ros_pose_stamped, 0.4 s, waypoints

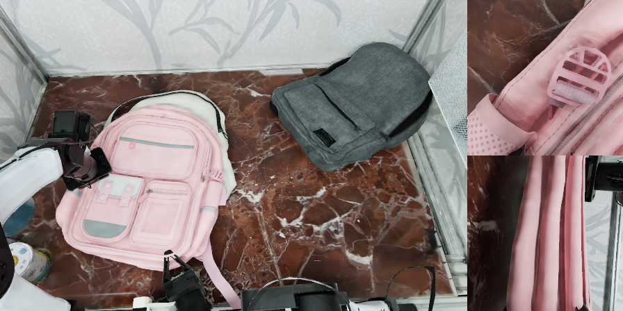R 140 116 65, 89 44 -13, 11 7 99, 40. L 361 325 57, 29 14 -95, 47 -88 1, 27. Camera -7 -26 789, 48 0 -87, -4 -100 -2
right_pose: {position: {x: 0.1404, y: 0.1156, z: 0.0649}, orientation: {x: 0.391, y: 0.642, z: 0.558, w: 0.350}}
right_gripper: {position: 0.0405}
left_pose: {position: {x: 0.3606, y: 0.3253, z: 0.0566}, orientation: {x: -0.957, y: -0.240, z: -0.160, w: 0.035}}
left_gripper: {position: 0.0272}

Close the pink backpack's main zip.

right_pose: {position: {x: 0.1381, y: 0.1156, z: 0.0653}, orientation: {x: 0.394, y: 0.640, z: 0.559, w: 0.351}}
right_gripper: {position: 0.0006}
left_pose: {position: {x: 0.3781, y: 0.3293, z: 0.0656}, orientation: {x: -0.898, y: -0.246, z: -0.357, w: 0.076}}
left_gripper: {position: 0.0271}
